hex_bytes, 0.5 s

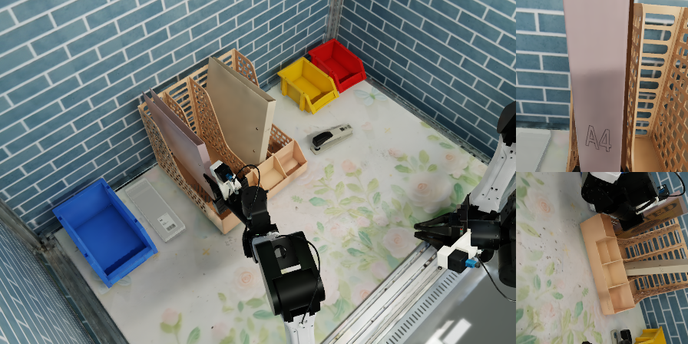R 333 844 404, -90 35 24, -17 -82 55, 13. L -127 941 608, -67 3 74, 74 -8 67, 17. Camera 1124, -1 84 55, 100 1 0

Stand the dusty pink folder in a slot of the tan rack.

800800800800800800DAE75A7EB7EA80A7EF809FFF
